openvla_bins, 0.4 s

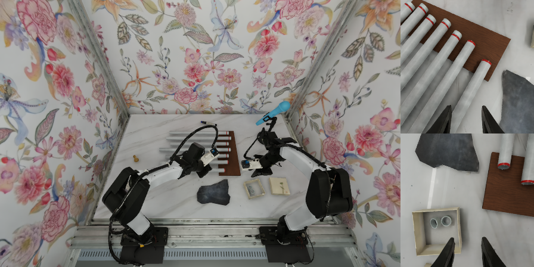R 261 196 866, -39 62 68, -15 -77 61, 32. L 41 168 892, 54 19 82, 51 70 -50, 36. Camera 887, 0 -63 -77

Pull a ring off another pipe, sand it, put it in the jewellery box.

118 96 157 120 91 172 89 128 106 151 123 144 156 99
